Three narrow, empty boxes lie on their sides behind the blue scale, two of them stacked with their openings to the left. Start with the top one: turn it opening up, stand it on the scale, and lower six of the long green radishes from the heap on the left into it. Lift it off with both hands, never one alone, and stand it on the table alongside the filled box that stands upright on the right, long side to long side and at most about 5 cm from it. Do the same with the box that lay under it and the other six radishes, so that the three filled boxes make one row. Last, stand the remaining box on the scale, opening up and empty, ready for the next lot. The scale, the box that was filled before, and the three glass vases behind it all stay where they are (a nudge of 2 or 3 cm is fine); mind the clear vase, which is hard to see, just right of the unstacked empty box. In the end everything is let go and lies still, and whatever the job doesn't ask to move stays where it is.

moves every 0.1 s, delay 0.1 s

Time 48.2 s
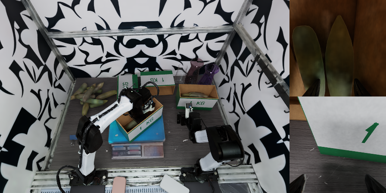C555 R568727376496552585599494508091 L495703347516598492563484424051

L487500490497500505500
L482489485498500503500
L477470480500500500500
L472451475503500496500
L478427480509500488500
L488412486515501480500
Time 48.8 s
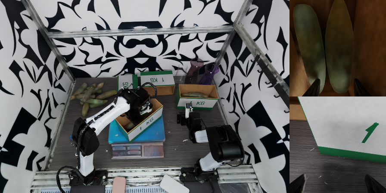C555 R568727376496552585599494508091 L490697343514599493563486424051

L495403496521502474500
L500398505526503471500
L480428525523496478500
L459459541518490486500
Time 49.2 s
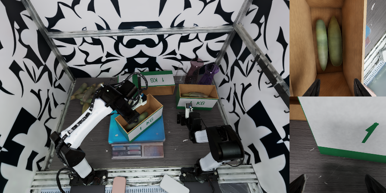C555 R568727376496552585599494508091 L486672342532594511561489422051

L444489553512485493507
L441503558510484496507
L444505558511486497506
L445502559513487497500
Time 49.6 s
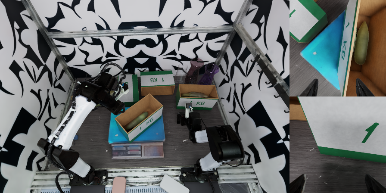C555 R568727376496552585599494508091 L465671356530592524576492435058

L445501560513488498500
L444505562512489499500
L443508563511490500500
L442507563511490501500
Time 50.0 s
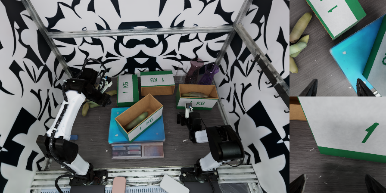C555 R568727376496552585599494508091 L446675369523592531586496449059

L442503563511491501505
L441498564513492502505
L439497564513492503500
L438498562511493503500
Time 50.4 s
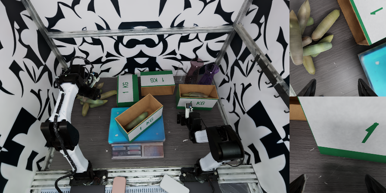C555 R568727376496552585599494508091 L425685385516593533593498462063

L444497558511494504500
L449495553511495504500
L464492538510497503500
L474488530510498503500
